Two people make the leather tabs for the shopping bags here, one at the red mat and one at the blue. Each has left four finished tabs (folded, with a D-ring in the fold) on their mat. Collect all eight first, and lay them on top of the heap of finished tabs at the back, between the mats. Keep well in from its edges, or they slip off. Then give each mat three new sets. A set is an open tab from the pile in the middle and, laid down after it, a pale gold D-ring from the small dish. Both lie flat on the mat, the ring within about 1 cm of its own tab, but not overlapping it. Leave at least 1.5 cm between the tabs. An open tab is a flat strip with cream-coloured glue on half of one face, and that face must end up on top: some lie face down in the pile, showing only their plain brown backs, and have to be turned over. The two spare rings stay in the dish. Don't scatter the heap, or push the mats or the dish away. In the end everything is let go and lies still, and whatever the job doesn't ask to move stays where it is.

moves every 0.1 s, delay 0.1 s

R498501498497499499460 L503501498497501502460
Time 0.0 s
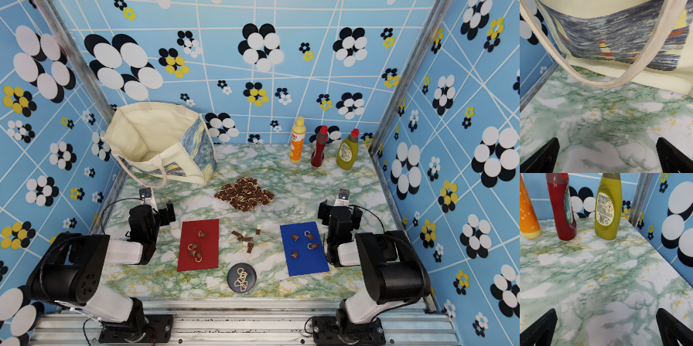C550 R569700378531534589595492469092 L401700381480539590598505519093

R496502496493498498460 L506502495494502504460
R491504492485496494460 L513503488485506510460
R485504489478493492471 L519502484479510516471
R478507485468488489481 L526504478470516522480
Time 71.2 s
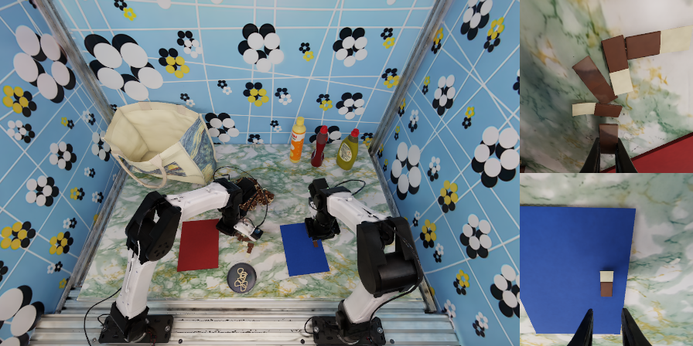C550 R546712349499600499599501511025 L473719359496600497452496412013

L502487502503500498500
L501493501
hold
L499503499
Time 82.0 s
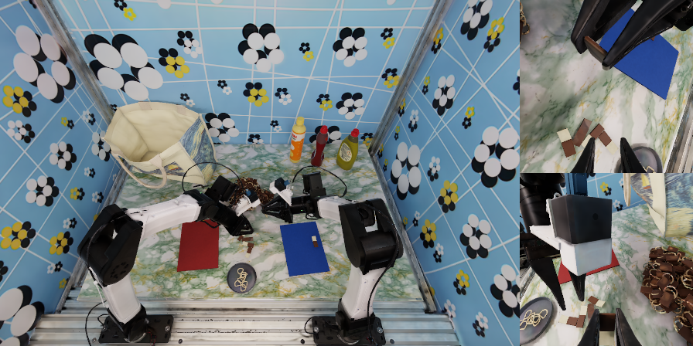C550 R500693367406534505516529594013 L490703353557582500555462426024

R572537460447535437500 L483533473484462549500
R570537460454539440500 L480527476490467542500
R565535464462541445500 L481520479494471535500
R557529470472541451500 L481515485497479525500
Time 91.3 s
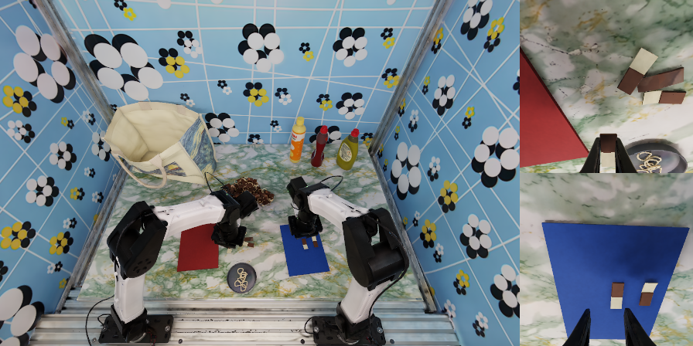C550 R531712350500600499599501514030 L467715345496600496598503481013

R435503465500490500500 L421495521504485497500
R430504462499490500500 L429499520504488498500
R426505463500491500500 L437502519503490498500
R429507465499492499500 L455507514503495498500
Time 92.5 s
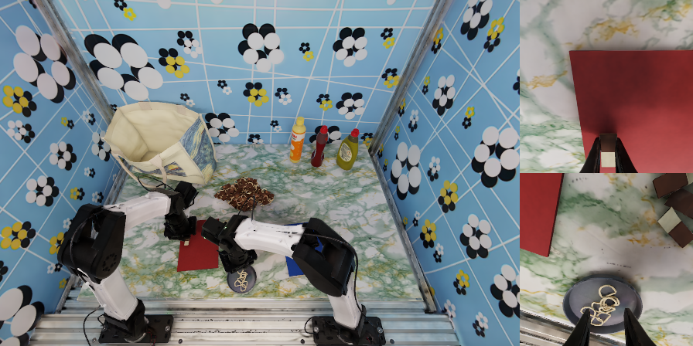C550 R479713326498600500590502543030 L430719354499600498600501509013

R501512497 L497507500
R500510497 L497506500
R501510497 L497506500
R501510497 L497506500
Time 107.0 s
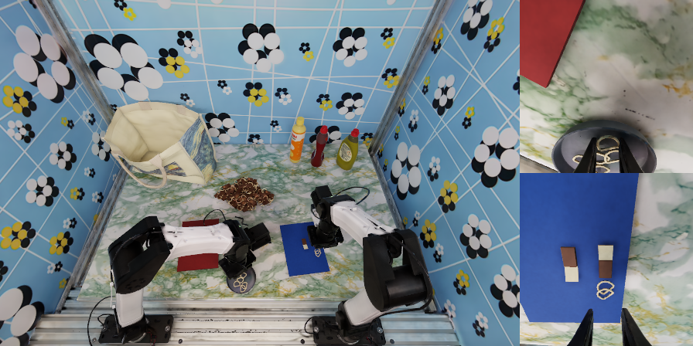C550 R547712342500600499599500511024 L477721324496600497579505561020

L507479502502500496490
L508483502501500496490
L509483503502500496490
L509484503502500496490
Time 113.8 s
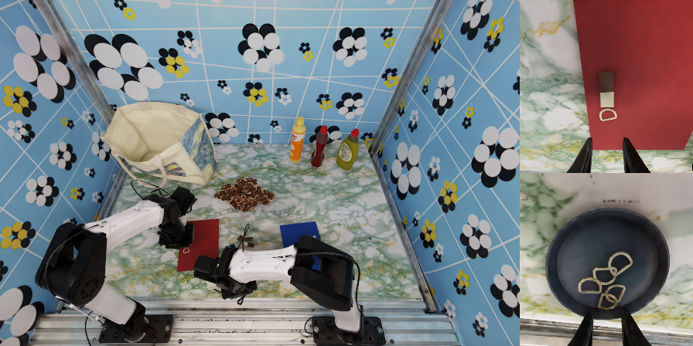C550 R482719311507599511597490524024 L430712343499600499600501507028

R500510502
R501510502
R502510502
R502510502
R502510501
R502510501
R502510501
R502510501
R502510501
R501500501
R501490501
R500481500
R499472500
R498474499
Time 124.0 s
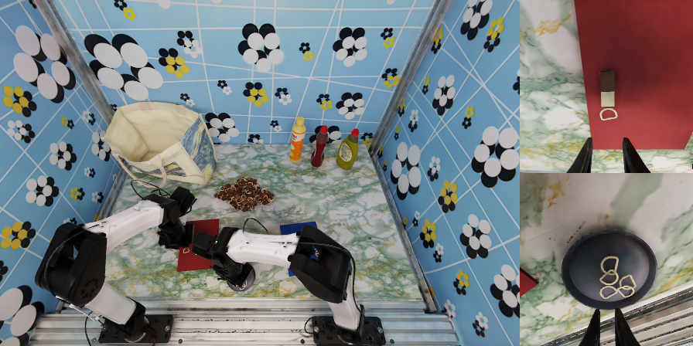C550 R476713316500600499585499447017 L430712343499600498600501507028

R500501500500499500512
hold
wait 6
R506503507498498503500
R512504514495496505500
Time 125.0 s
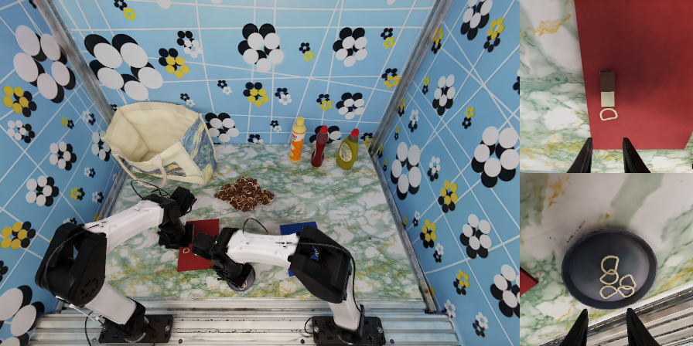C550 R476713316500600499585499448034 L430712343499600498600501507028

R519505522492493509500
R522503529489491513500
R514501520491492512500
R503500508494492510500
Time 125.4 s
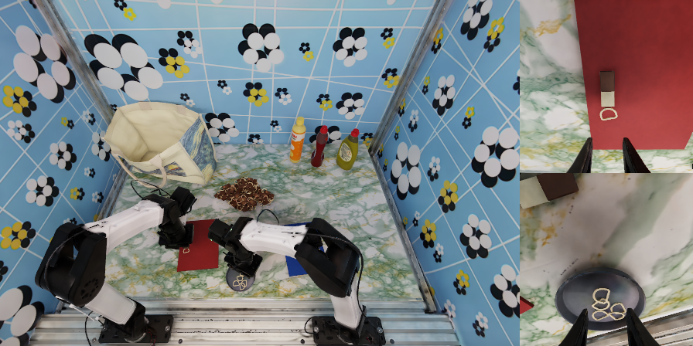C550 R484716324495600493587500451034 L430712343499600498600501507028

R495500498496494507500
R494500494497495505500
R496499496498498504500
R497500496498499503500
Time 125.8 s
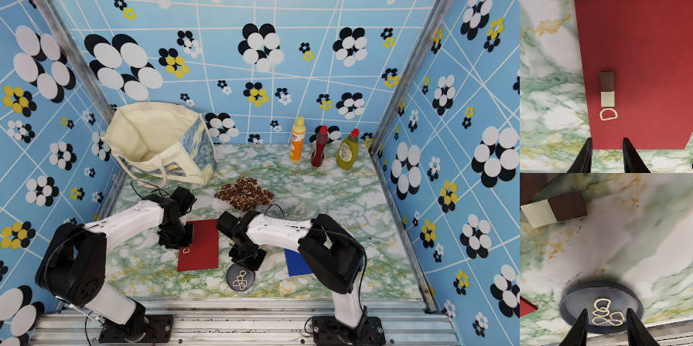C550 R484716326491599490589504455034 L430712343499600498600501507028

R498499496498499503500
R498499496498500503500
R498498496
R498498498
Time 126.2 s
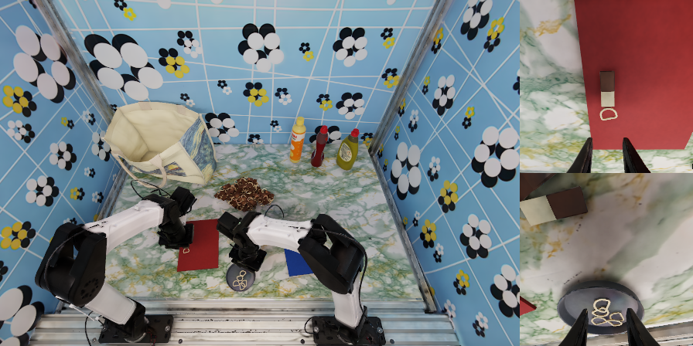C550 R484716326490599489590505456034 L430712343499600498600501507028

R499499499
hold
hold
hold
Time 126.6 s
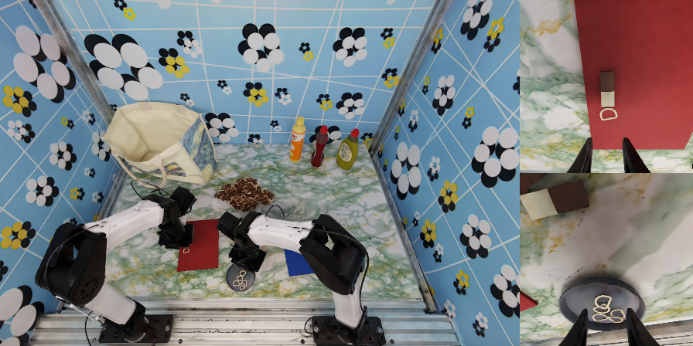C550 R484716325488599489590506456034 L430712343499600498600501507028

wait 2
R499502500
R498505499500502499500
R498508499
R497511497499503499500
R498510497
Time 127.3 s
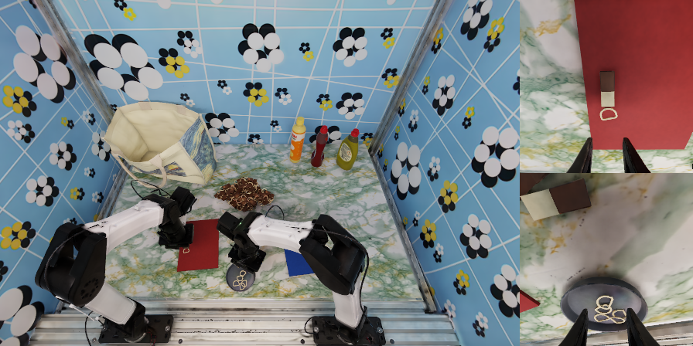C550 R483716325487599489589507455034 L430712343499600498600501507028

R499509497
R500509498
R501509498
R501509497
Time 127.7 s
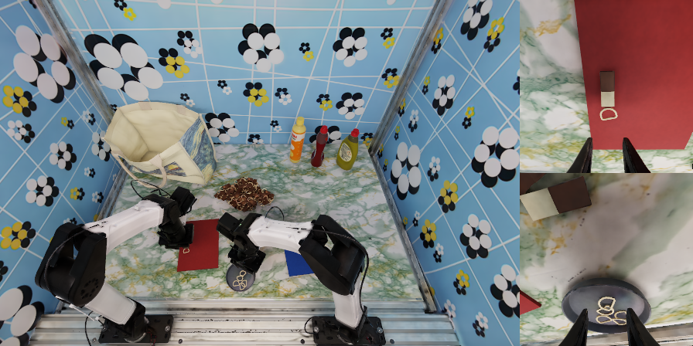C550 R483717325486599490588507454034 L430712343499600498600501507028

R501509497
R501509497
R501507498
R501506499
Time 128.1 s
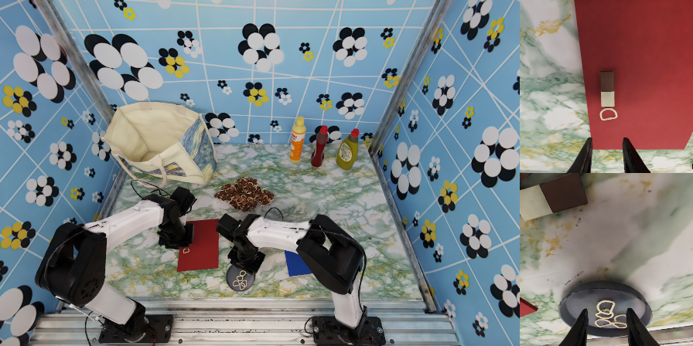C550 R483718325488599489588506453034 L430712343499600498600501507028

R500506499
R499507499
R499508499
R498506500
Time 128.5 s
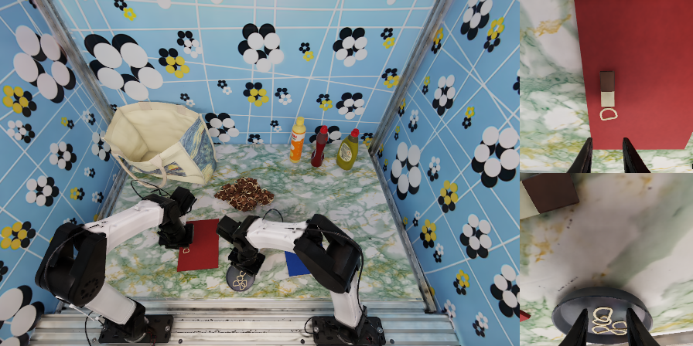C550 R483720324489599488588505453034 L430712343499600498600501507028

R499503500
hold
hold
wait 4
R499500501501500501477
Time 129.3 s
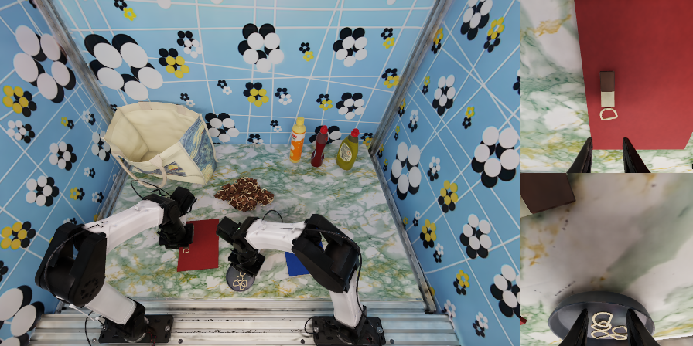C550 R483721324489599488588505453034 L430712343499600498600501507028

R499500501501499501477
R499500501501499500488
hold
hold
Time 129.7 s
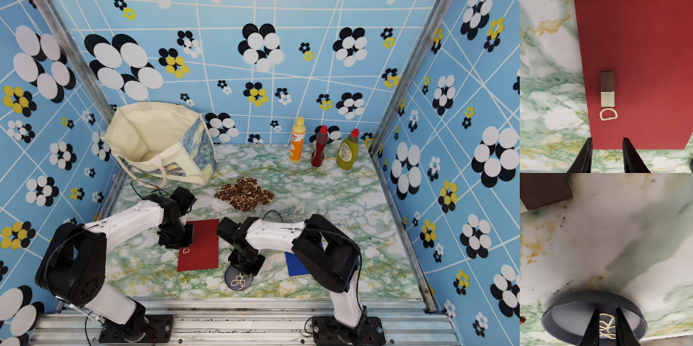C550 R483721324488599488588505453013 L430712343499600498600501507028

hold
R500493501
R501485501
R501478501
R502471500
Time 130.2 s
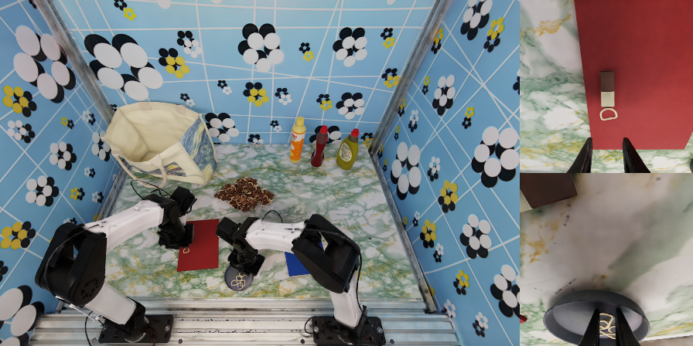C550 R483721324488599488588505453012 L430712343499600498600501507028

R501473501
R501476502
R501482502
R501485502
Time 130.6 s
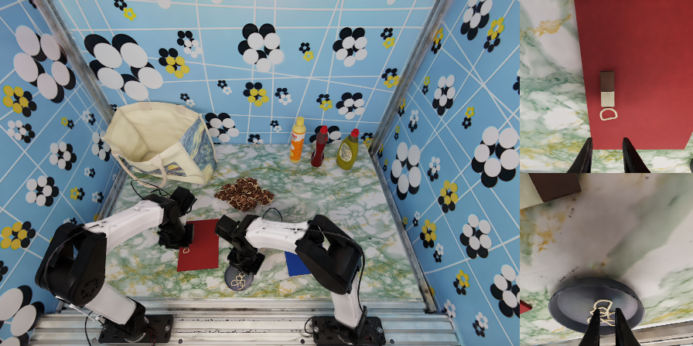C550 R483718323489599487589504454012 L430712343499600498600501507028

R500485503
R499485503
R499486503
R500491502
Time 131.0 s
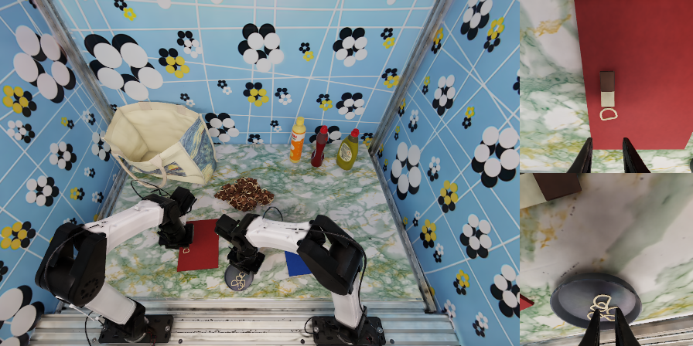C550 R483716323489599488588504454012 L430712343499600498600501507028

R501496501
hold
hold
hold
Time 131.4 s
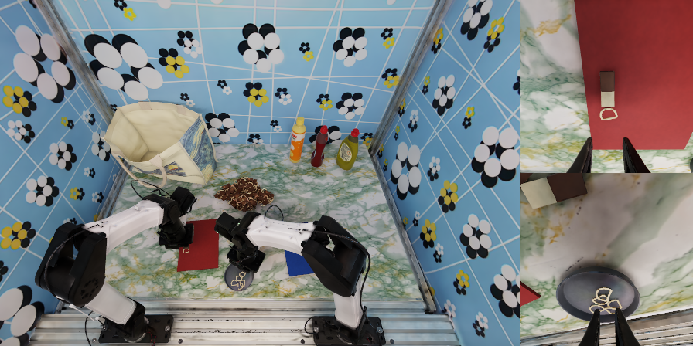C550 R483714324489599488588505454012 L430712343499600498600501507028

hold
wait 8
R500501500500500501522
R500501500500500501522
R500501500499500500512
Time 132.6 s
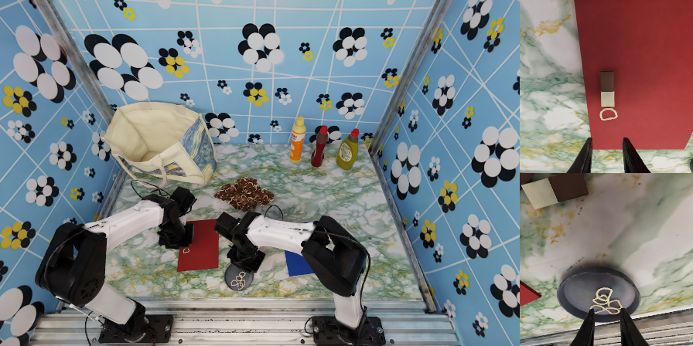C550 R483714324488599489588505454028 L430712343499600498600501507028

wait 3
R501501499
R501501499
R500501498
R500501498
hold
hold
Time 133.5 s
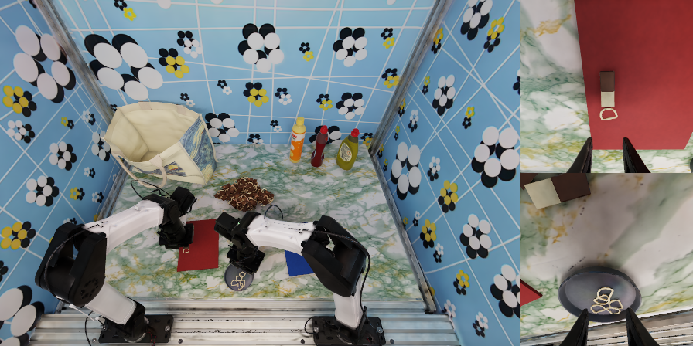C550 R483714324488599489589505454033 L430712343499600498600501507028

hold
hold
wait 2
R498500498502507497494
R496500497504513494494
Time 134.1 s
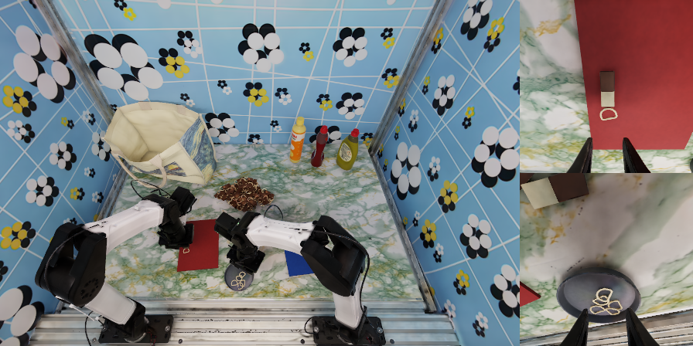C550 R483714324489599488589505454032 L430712343499600498600501507028

R494506494506522491500
R494512493509528487500
R498516496508524489500
R501516501507519492500
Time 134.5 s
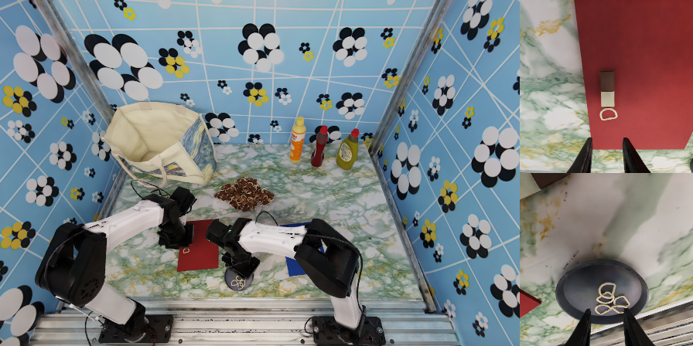C550 R480716321495600493580500440028 L430712343499600498600501507028

R504510506506512496500
R503505506506508498500
R503504505504505498500
R504504503503503498500
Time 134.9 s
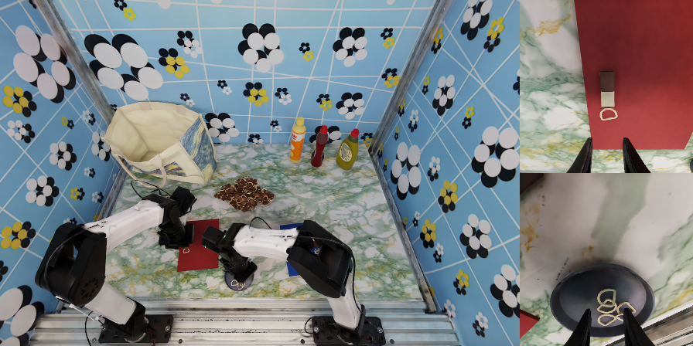C550 R479718321498600496573499431028 L430712343499600498600501507028

R504504502503502498500
R504504502503501498500
R504504501502501498500
R504504500
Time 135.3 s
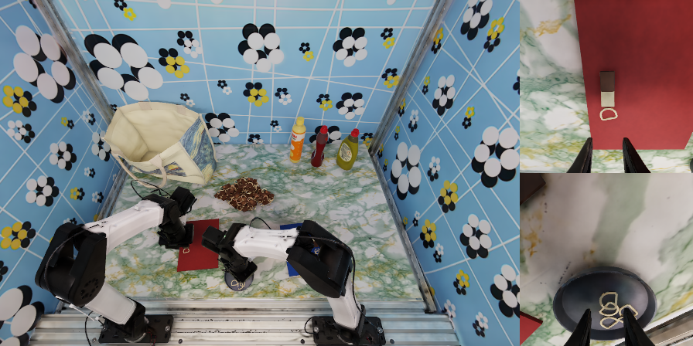C550 R480719322499600498571500430028 L430712343499600498600501507028

R502505499
R501506499
R500507499
R500507499
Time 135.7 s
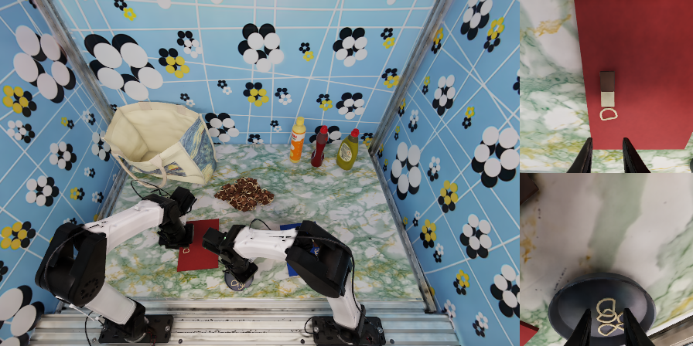C550 R481720322500600499571499430028 L430712343499600498600501507028

R500504500
R499502500
hold
hold
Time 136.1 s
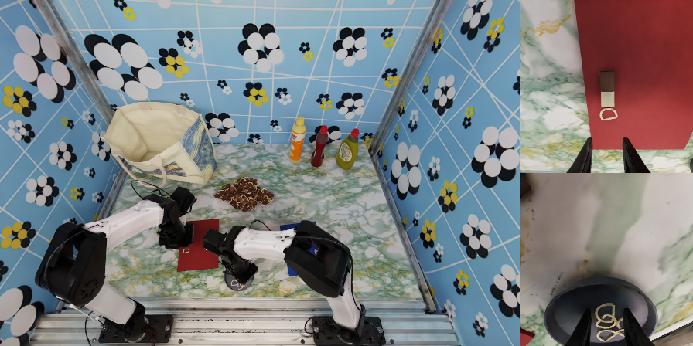C550 R481721322500600499571499430028 L430712343499600498600501507028

R499501500500500500483
R499501500500500500483
R499501500500500500491
hold
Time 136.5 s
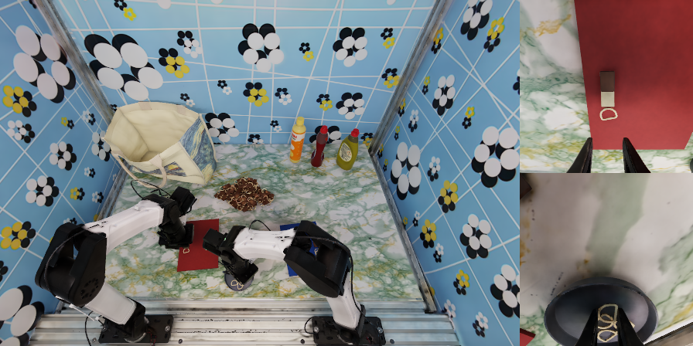C550 R481721322500600499571499430016 L430712343499600498600501507028

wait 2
R500493500500499500506
R500485500
R500478500
R500471500
R500474500
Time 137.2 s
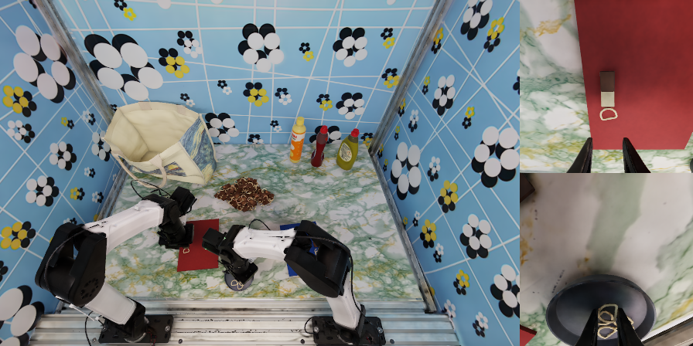C550 R481720322501600499571498430016 L430712343499600498600501507028

R501479499
R501482499
R500483500
R499483501501500503500
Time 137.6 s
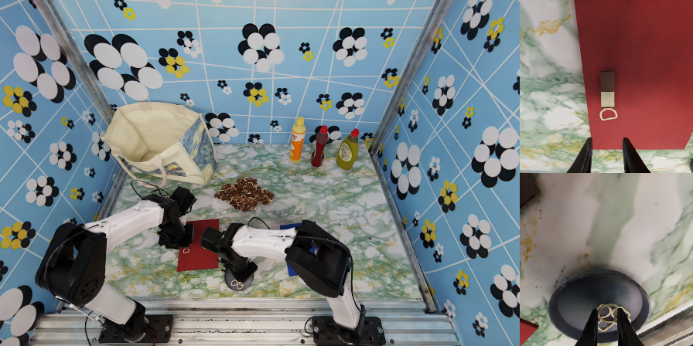C550 R481718321503600498571497430016 L430712343499600498600501507028

R499483501501500503500
R498485501501500503500
R498490501
R500496500
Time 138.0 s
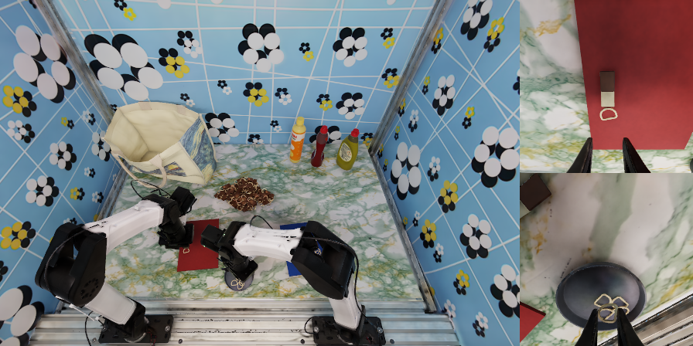C550 R481715322500600499571499430016 L430712343499600498600501507028

hold
hold
hold
hold
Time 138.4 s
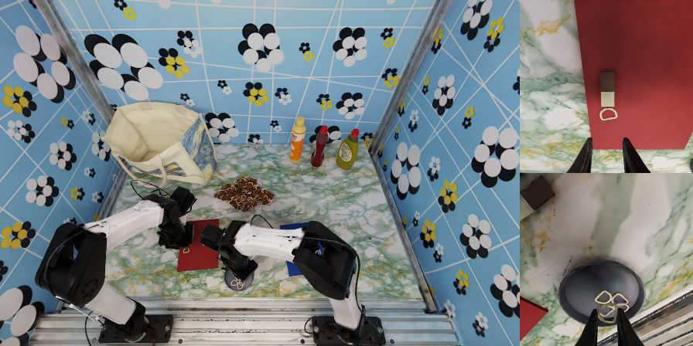C550 R481714322500600499571499430016 L430712343499600498600501507028

R508501503500496500500 L508500502499503499495
R515501505500493500500 L516500505499506498495
R535501510500484500500 L535500512498514496500
R552501517500477500500 L552499518497522494500
R569501525500468501500 L570499522496530491500
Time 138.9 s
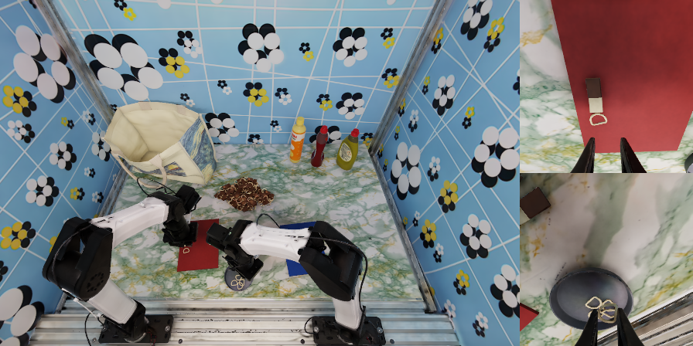C550 R487714322501600498577498436016 L436712346500600497600500500024

R576501528500461502500 L578500523495534490500
R579502529500455502500 L580500520495536489500
R579504528501450502500 L579500518494537489500
R571506525501451502500 L568501512495534490500
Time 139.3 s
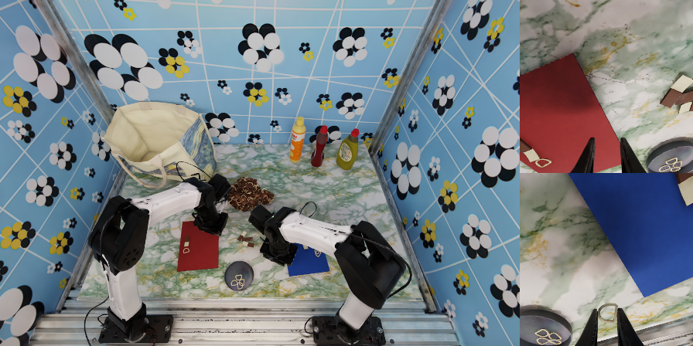C550 R514712331501600498592499460016 L461713357509599494594490468024

R564508522500452501500 L558502508495531491500
R545513517500460501500 L537505499495522494500
R531517512501468501500 L522507495495516496500
R515519506501477501500 L509507491495509498500
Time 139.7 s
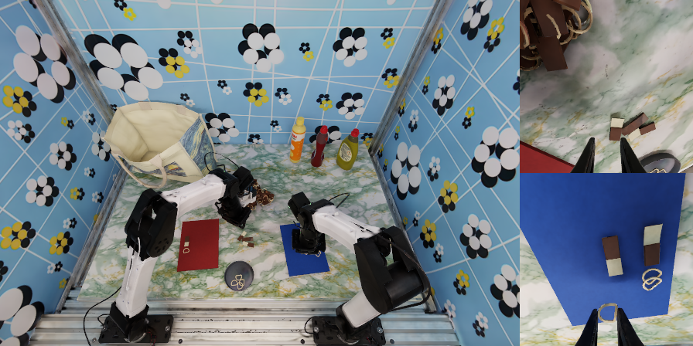C550 R535714338500600498600500495016 L479715363516598490581481444024

R505519504501485501500 L505506491496506499500
R500516505501492501500 L505503493497504499500
R500516504500496501500 L505502494498503499500
R501515502 L504502494498503500500
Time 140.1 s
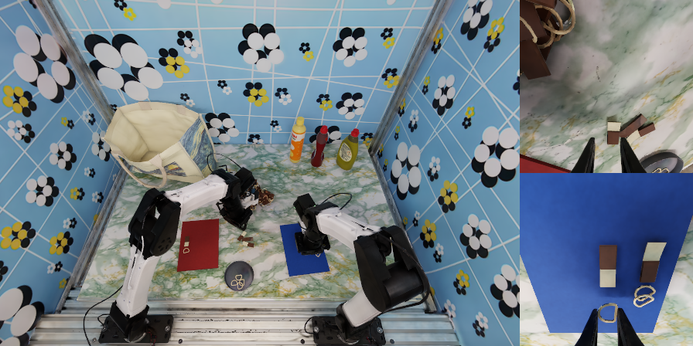C550 R537717339500600499599500510016 L480716363516598487578480441024

R501514501 L504502494498503500500
R501511500 L504502494498502500500
R501510500 L505502494498502500500
R501510499 L504502494
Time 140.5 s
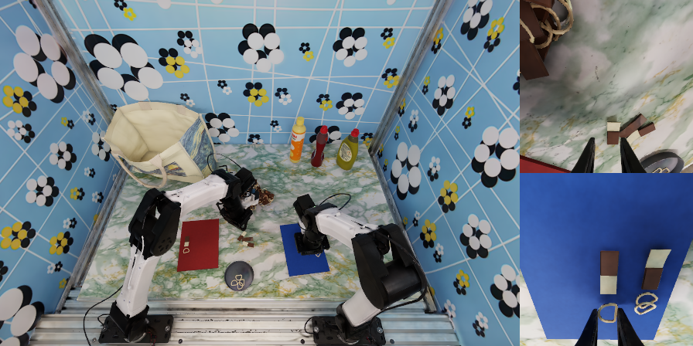C550 R537718339500600500599500512016 L480716362516598487578480441024

R501510499 L503501496
R501508499 L501500498
R500504500
hold
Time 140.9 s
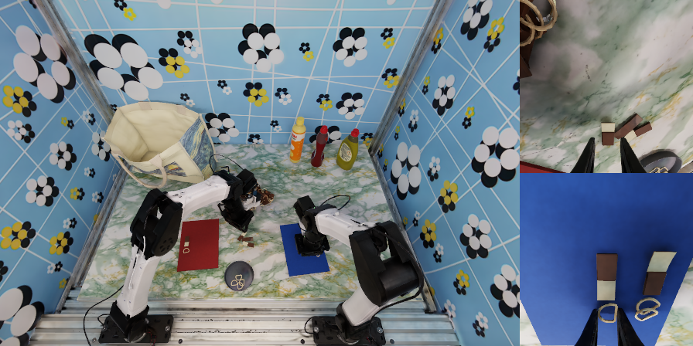C550 R538720339500600499599500512016 L481717361516598485577479440024

hold
hold
hold
R500500499500500500514 L500501501
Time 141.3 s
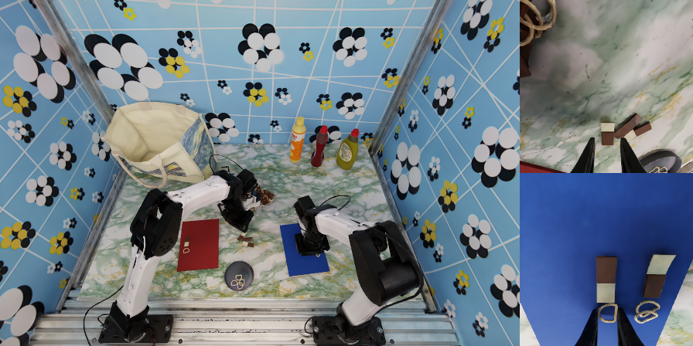C550 R538720339500600499599500512016 L481717361516598485577479440024

R500499499500500500508 L500503500500500499500
R500492499 L501507500
R500484500 L502511499501501498500
R500477500 L502515498
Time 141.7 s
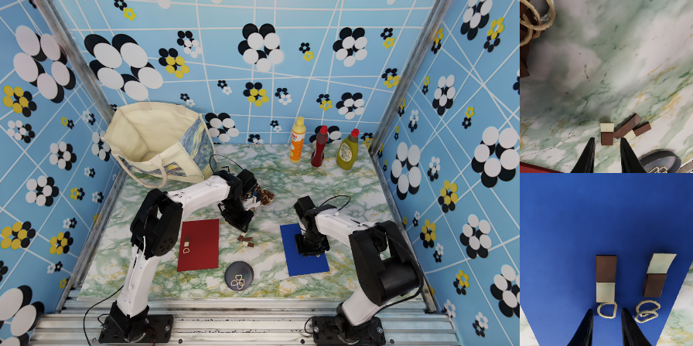C550 R538721339500600498599500512025 L481717361516598485577478440024

R499469503 L501518497
R498472505 L502515498
R499479503 L502513498
R500488501 L502509498
